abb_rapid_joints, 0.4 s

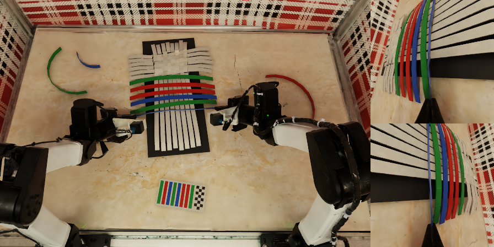R joints 14 110 49 18 -34 -79, 408 -109 40, 47 68 -56, 76 1 65, 1. L joints -8 100 35 26 29 75, 378 167 39, 59 -59 -56, -75 -13 -65, 1. Camera -2 8 859, 40 -1 -92, -1 -100 1
T_ROB_R: MoveAbsJ [13.7,109.5,49.2,18.0,-33.6,-78.7], vmax, fine, tool0;
T_ROB_R: g_MoveTo 0.6;
T_ROB_L: MoveAbsJ [-8.1,100.5,34.9,25.9,28.9,74.5], vmax, fine, tool0;
T_ROB_L: g_MoveTo 0.7;

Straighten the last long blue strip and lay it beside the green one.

T_ROB_R: MoveAbsJ [14.0,111.8,50.8,18.7,-33.0,-78.2], vmax, fine, tool0;
T_ROB_R: g_MoveTo 0.0;
T_ROB_L: MoveAbsJ [-7.8,102.1,34.7,27.7,28.8,74.6], vmax, fine, tool0;
T_ROB_L: g_MoveTo 0.0;
